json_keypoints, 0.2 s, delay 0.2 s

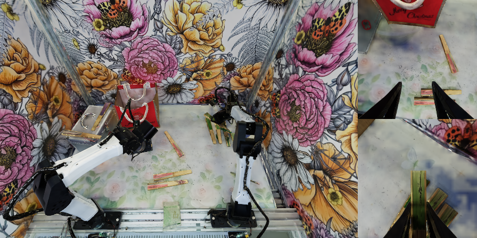R 549 -291 68, 41 42 -81, 64 -77 -7, 28. L 292 117 173, 48 6 -87, 18 -98 4, 59. Camera -134 -59 878, 65 -1 -76, -1 -100 0
{"right": {"points": [499.3, -341.4, 165.3, 533.6, -272.8, 70.0, 563.9, -309.5, 66.5]}, "left": {"points": [233.7, 109.8, 278.3, 298.9, 77.8, 175.0, 284.4, 155.2, 171.9]}}

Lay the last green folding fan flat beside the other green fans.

{"right": {"points": [534.4, -354.7, 172.9, 588.5, -302.2, 77.1, 608.1, -341.1, 76.7]}, "left": {"points": [238.6, 55.5, 249.1, 307.3, 36.3, 144.8, 284.5, 111.8, 145.8]}}
